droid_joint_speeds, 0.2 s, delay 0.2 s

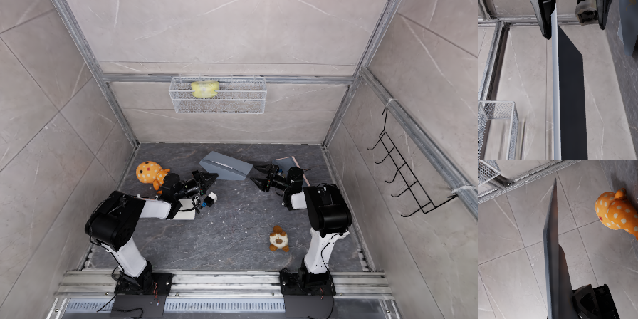R joints 7 108 41 67 -58 112, 402 -116 169, 43 90 -1, -34 16 -93, 58. L joints -20 99 35 63 40 91, 369 55 186, 50 -87 -1, 0 0 -100, 0. Camera -141 -40 894, 65 -1 -76, 0 -100 1

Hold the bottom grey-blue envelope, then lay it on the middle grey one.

[0.07, 0.07, 0.11, -0.02, 0.06, 0.01, 0.43, 0.00, -0.01, -0.01, -0.04, -0.01, -0.02, 1.00]
